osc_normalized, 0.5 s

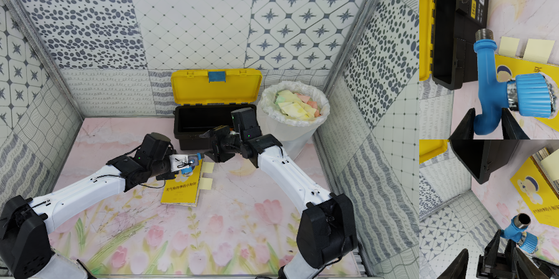R 391 -51 242, 41 73 -55, -61 -22 -76, 53. L 369 50 179, 63 -34 -70, -77 -13 -63, 29. Camera -111 -64 884, 63 0 -78, 0 -100 0

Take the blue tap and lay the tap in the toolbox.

[0.000, 0.000, 0.000, 0.000, 0.000, 0.000, -0.25, 0.005, 0.000, -0.020, 0.007, 0.007, -0.012, 0.77]
